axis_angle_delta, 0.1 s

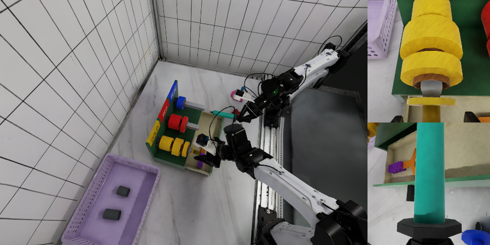R 184 -128 119, 57 57 -59, 4 -74 -67, 25. L 332 93 138, 81 -1 -58, -1 -100 0, 49. Camera 317 346 798, 15 -48 -86, -96 -28 -1

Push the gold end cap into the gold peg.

right position: 1.9 1.3 1.4; rotation: -0.46 -0.46 0.76 22.3; gripper: 0.0
left position: -4.0 0.8 0.9; rotation: 0.57 0.82 -0.03 1.5; gripper: 5.0
